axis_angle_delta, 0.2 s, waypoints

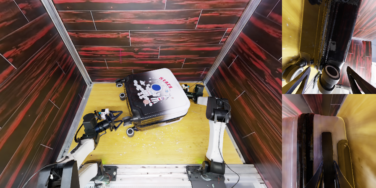R 550 -232 69, 33 94 -10, -4 -9 -99, 24. L 281 189 159, 57 -80 -19, 19 -9 98, 91. Camera -46 58 797, 63 0 -78, 0 -100 -1

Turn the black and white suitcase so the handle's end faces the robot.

right position: 0.0 0.0 0.0; gripper: 0.0
left position: -4.4 -0.6 -0.1; rotation: 0.19 -0.87 0.45 4.3; gripper: 9.2
